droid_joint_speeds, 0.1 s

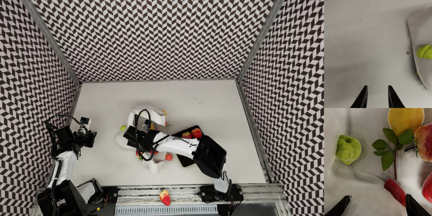R joints 63 112 84 -35 11 75, 240 105 99, 37 30 -88, -19 -90 -39, 76. L joints 25 62 30 -16 28 29, 291 353 114, 72 -19 -67, -25 -97 0, 29. Camera -111 -29 978, 54 1 -84, -1 -100 -2

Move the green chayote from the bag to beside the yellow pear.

[-0.03, 0.53, 0.73, -0.29, -0.16, 0.75, 0.17, 0.00, 0.00, 0.00, 0.00, 0.00, 0.00, 0.69]
